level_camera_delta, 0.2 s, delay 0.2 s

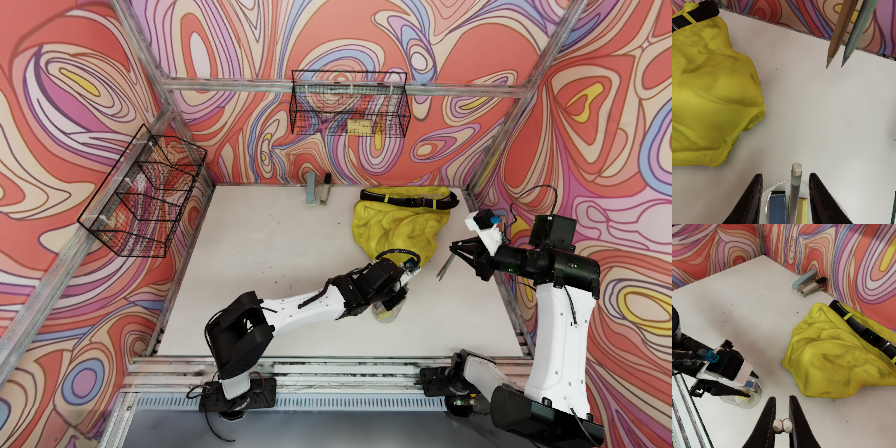R 298 563 355, -64 51 57, 67 1 74, 10. L 198 747 341, 68 61 40, 49 3 -87, 34. Camera 899, 1 80 60, 100 -1 0

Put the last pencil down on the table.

R500500500500500500490 L504495501501500498466
